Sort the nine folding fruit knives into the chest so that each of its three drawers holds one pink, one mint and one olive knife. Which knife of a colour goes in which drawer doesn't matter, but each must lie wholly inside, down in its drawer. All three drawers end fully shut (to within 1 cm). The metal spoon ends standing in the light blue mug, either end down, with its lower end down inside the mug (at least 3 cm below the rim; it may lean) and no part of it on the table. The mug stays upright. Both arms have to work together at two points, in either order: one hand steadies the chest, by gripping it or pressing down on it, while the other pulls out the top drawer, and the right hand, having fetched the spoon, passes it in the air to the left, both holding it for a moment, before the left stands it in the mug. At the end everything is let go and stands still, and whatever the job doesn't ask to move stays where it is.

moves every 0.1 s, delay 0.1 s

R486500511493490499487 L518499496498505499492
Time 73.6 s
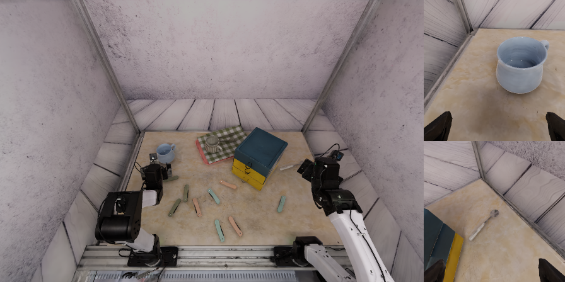C549 R616658349545550574582511443095 L432700382474542587597507525094

R472500523486480499487 L536499491497509499492
R456493540482471499473 L561491484498516498483
R446490551480466498479 L575484479499520498487
R439492553481463499469 L579480472500522497481
R436496550481462499479 L577481468500522497487
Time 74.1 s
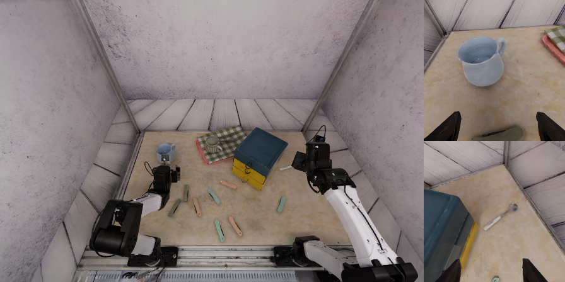C549 R604657363525564573594502465058 L452696378493543590600506505072

R434500545483463500470 L576484467498522497484
R432506543484463500480 L576484470498522498491
R436512536486467500476 L578481479498521498492
R443513531488471500486 L581472488499519497500
R456510522491479500489 L583468496500517496500
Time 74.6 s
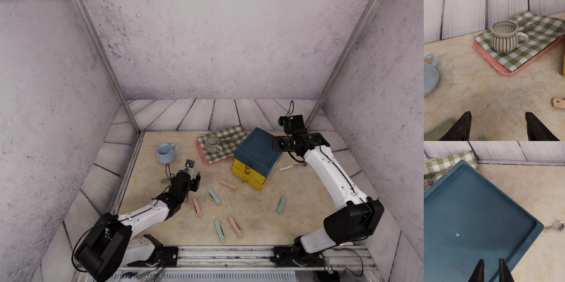C549 R579659384496578562600499508013 L486689366526543587595503470052

R466506517494484500500 L584473498499516497500
R480503508497490500500 L583481494498515499500
R489501502498494500500 L583484490498514499500
R495499499499496500505 L577484485498513499500
R496498500 L571485483499512498500
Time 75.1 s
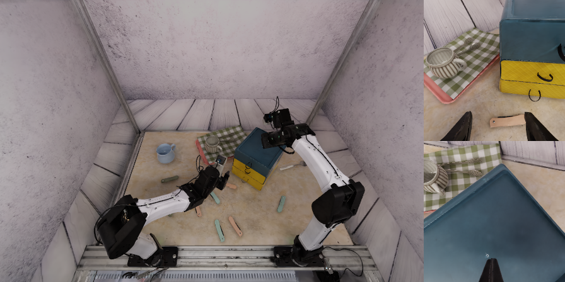C549 R570661389487582556597500522002 L523680363548542577584501446051

R496498501 L554488486499509499500
R497498501 L541491488499506499500
R497498501 L522494494
R498500501 L511496498
L504497501
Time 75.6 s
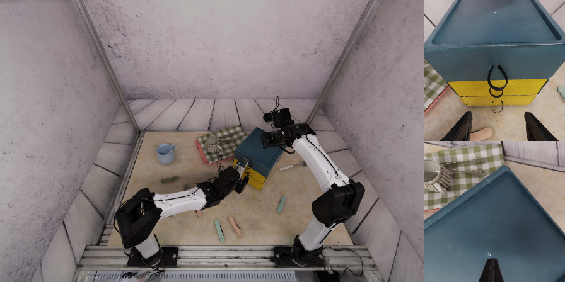C549 R569661389485582556597501524002 L542677357558543569577500436051

L503496502
L503495502
L503495502
L503495502
L502497501
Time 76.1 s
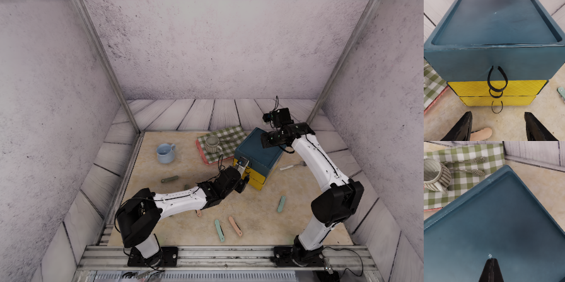C549 R569661390485582555597501525002 L542677358557543570577499437051

hold
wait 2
R499505502501500501500
R499510504502500501500
R500517502501500501500 L510501510501501499500
R501521499500501500500 L520502520
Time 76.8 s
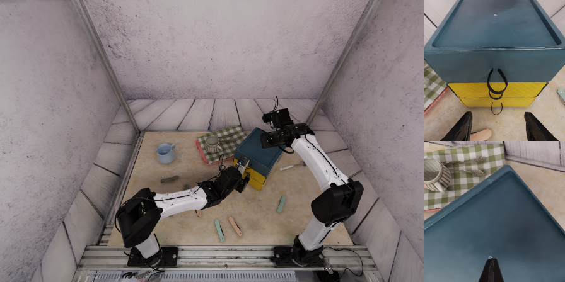C549 R569663390485582555597501525002 L543676358557543570578499437051

R500515500 L523504527
R500507503504501501500 L521504527
R500505503505501501500 L510500520
R501509501503501501500 L505496513
R502514497 L502494506
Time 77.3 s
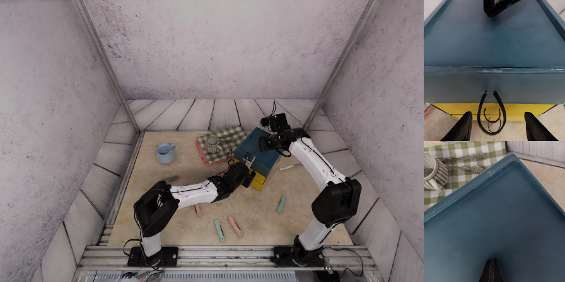C549 R568668391485581556597501525002 L550680365556544570578499438051

R503519495498501500500 L501494505
R504519493496501499500 L501495505502501499462
R504519492495501499500 L500496505502501499462
R504519492494501499500 L501496503502501499479
R504519492494501499500 L502497501501501499486
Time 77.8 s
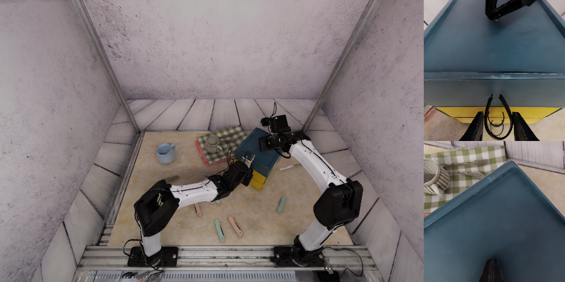C549 R568668392484579559597501526002 L550679367556543571579499438027

R504519491494501499500 L502497501501501499486
R504519491494501499500 L502497501501501499486
R504519491494501498500 L492496490
R504519491493501498500 L482495479502500498490
R504519491493501498500 L470497465501499499490
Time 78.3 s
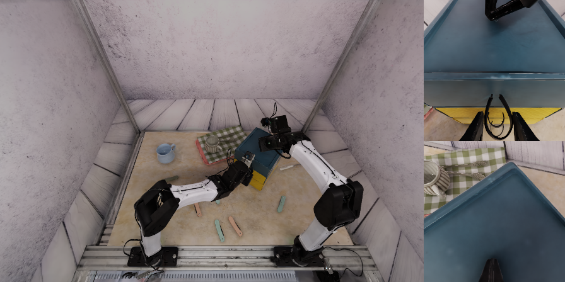C549 R568668392483578560597501526002 L550679366557542571578499438027

R504519491493501498500 L461498455
R504519491493501498500 L458499452499498501490
R505519491493501498500 L457500452499497501490
R505519491493501498500 L458499453499497501490
R505519491493501498500 L459499453
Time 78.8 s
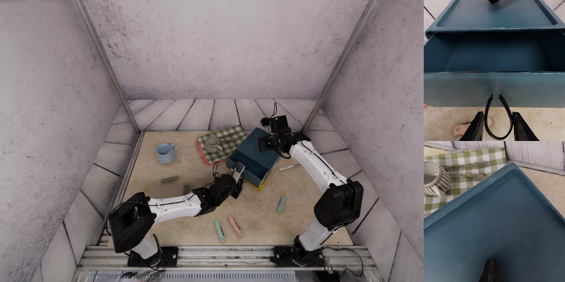C549 R568668392483578560597501526002 L535679349558542570578499437027

R504519491493501498500 L466498460499499501490
R504519491493501498500 L473496466500500500490
R504519491493501498500 L483496479
R504519491492501498500 L489496487
R504519491492501498500 L494496493501499499520
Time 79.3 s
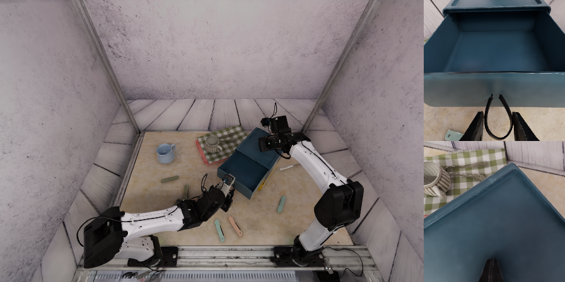C549 R568668392483578561597501526002 L526679339558542570578499437027

R504519491492501498500 L495496493501499499520
R505519491492501498500 L495496493500499499516
R504519491493501498500 L494499495
R503518492493501498500 L493503497
R503518492493501498500 L493508499499498503500
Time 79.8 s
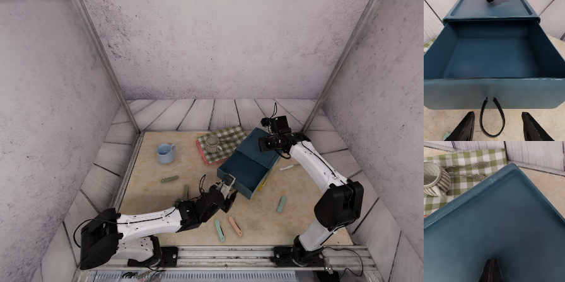C549 R568668392483578561597501526002 L527676338560539570576498436046

R503518492493501498500 L494510499498498503500
R503518492493501498500 L495508499498498502500
R503518492493501498500 L497504500
R503517492493501498500
R503518492493500498500
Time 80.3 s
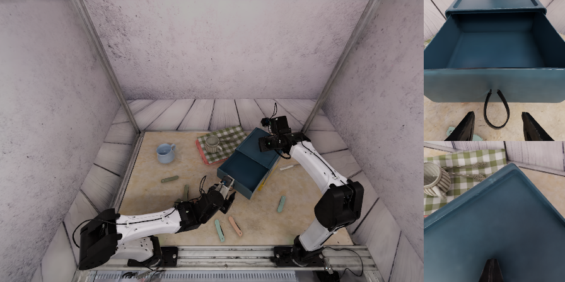C549 R568668392483578561597501526002 L525678337557542570578499437046

R504517492493500498500
R504518492493500498500
R503518492493500498500
R504510488491501497500 L487499490500502508500
R505502484489501497500 L474499481500503516500
R506486482491505499510 L458493471504509522500
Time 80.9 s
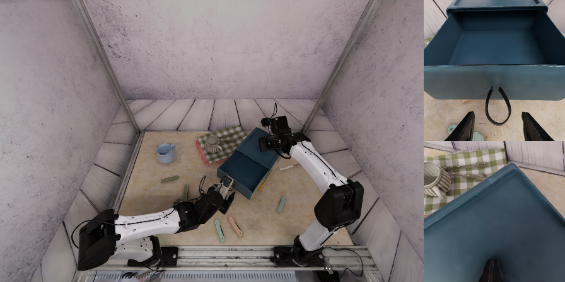C549 R568668392483578560597501526002 L524678336557543570578500437046

R508469482495508502510 L449489467508514526500
R514458468502515507532 L443503473508519534500
R518446459510521512527 L441522479506523543500
R527448444514527515522 L440539499496520549500
R533452435517531516509 L438543515487515550500
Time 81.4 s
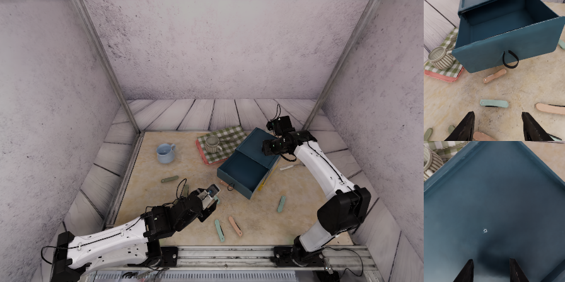C549 R572665378487585552599507512040 L504672327554552566564525427046

R535473438515532516505 L440537525477512543500
R535492444512532516500 L444534525470512535500
R530517458507530512500 L445531527467513524500
R526532470503527509500 L447527530467514514500
R521544484498523505500 L449525537472515506500
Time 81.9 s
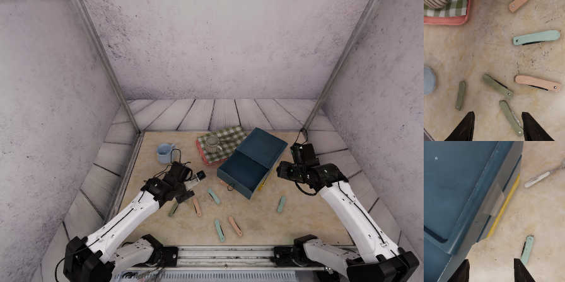C549 R583669350495582556595520478046 L476687344518588544551530419046

R517549494496519503500 L453523545478517500500
R514550498494516500500 L458529549484520497500
R512552498492513498500 L462534550488521495500
R511545497493511497500 L468537542492520494500
R511540496494510497500 L471537536493517494500
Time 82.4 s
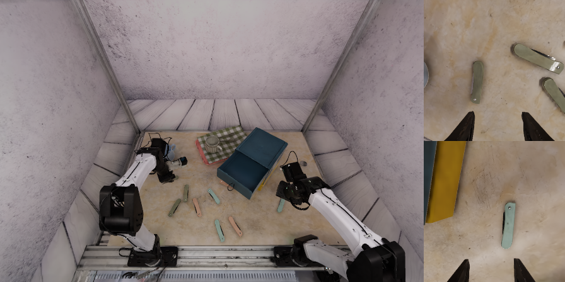C549 R589699337506595531590509456046 L453700366515597517543509410046

R510525499498508497500 L479530524495513494500
R508516503501506497500 L484523519497509494500
R505502511506504498500 L494513509498507494500
R504494517509503499500 L501505504499505494500
R503489520511502500500 L505502502499504494500
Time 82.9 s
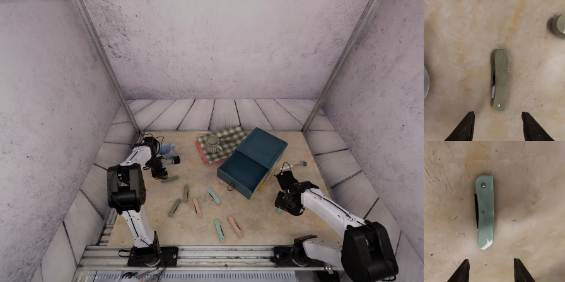C549 R592713329511598515587498451046 L443710375518598511535504406046

R502488520510502500500 L505501501498503495500
R502488519510502499500 L505501501498503495500
R502488518510502499500 L505502500498502495500
R501489517509501499500 L504503498497502496500
R501489514508501500500 L503503495497501497500
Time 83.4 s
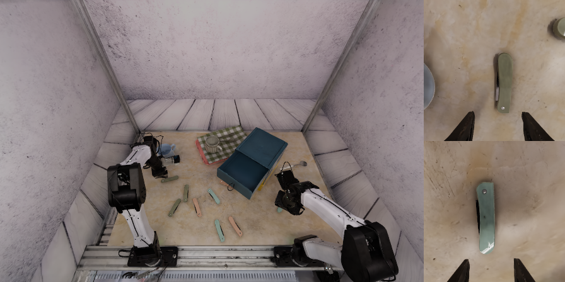C549 R592712331512598518586499449046 L444710376521597511533504406046

R500491510505501500500 L501502497
R500493507503501500500
R500496504
hold
hold
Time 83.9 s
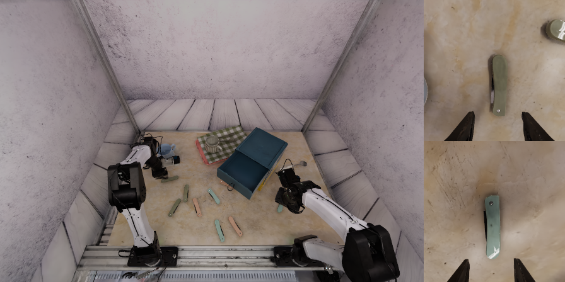C549 R592710334512596524586502449046 L444711375523597509532501405046

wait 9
L501514505502500500500
L502528510504500501500
L505537504501501500500
L508540494498501500500
L506528494
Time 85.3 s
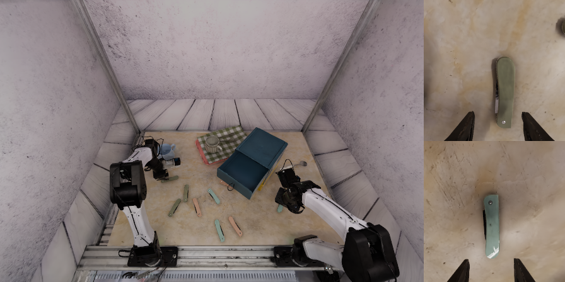C549 R592710334512597523586501449046 L444718376523597509532502405046

L505517498
L505510501
L505510499
L505511496
L505512494
